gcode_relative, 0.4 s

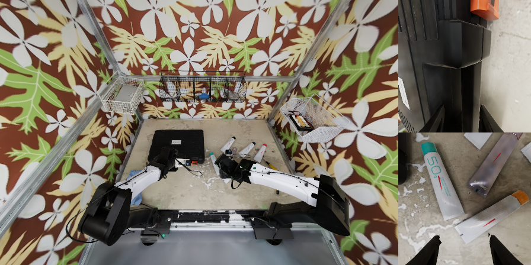R 229 -100 98, 43 1 -90, 3 -100 1, 59. L 314 210 63, 58 -16 -80, -81 -1 -59, 45. Camera -45 63 797, 63 0 -78, 0 -100 0

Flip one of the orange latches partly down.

T1 G91 G1 X0.0 Y0.0 Z0.0 A0.0 B0.0 C0.0 S59.1
T2 G91 G1 X-12.4 Y33.9 Z17.5 A-8.1 B-0.2 C27.8 S45.4
